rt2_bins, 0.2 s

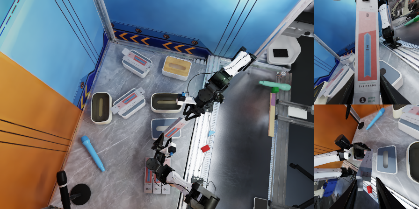R 155 -78 288, 46 65 -61, 30 -76 -58, 40. L 233 31 171, -11 -99 -9, -86 14 -49, 48. Camera 250 190 1299, 6 -28 -96, -98 -20 0

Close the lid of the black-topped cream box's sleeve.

0 132 126 124 129 128 127 144 128 128 128 128 128 128 155
